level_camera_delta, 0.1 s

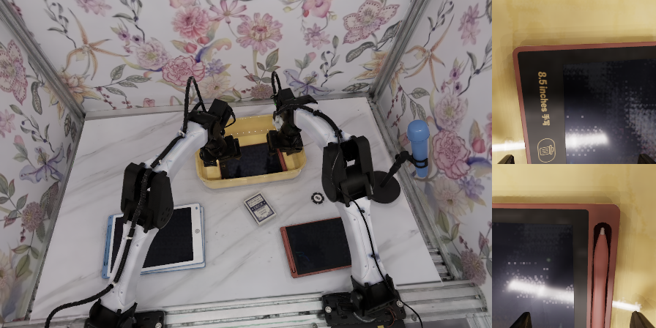R 93 814 579, -18 98 8, 97 17 15, 59. L -82 806 548, 21 96 17, 96 -23 17, 75. Camera 847, -2 84 55, 100 2 0

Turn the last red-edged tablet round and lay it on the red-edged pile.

R500508502501500500501 L500513498500500501501
